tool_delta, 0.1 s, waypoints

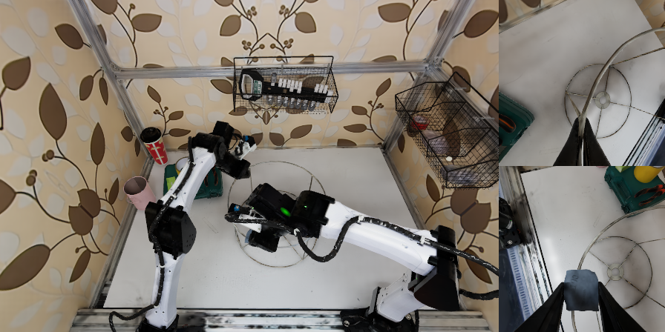R -12 655 314, -47 86 20, 31 -5 95, 44. L -39 685 558, 50 84 20, 71 -26 -66, 3. Camera 879, -3 75 66, 100 4 0

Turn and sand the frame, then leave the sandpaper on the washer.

R479485495507493497456 L498501501499499499497
